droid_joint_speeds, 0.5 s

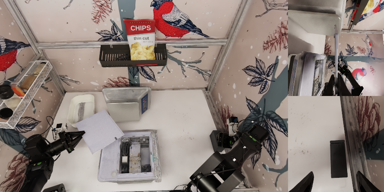R joints -55 77 56 -41 -30 -42, 245 -515 145, 62 -4 -78, -11 -99 -3, 69. L joints 16 47 18 17 70 -80, 251 211 221, 59 -81 -9, 6 -6 100, 4. Camera -125 -85 900, 67 -1 -74, -3 -100 -1

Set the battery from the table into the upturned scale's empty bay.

[-0.05, 0.00, -0.01, 0.02, -0.04, -0.04, 0.22, 0.00, 0.00, 0.00, 0.00, 0.00, 0.00, 1.00]
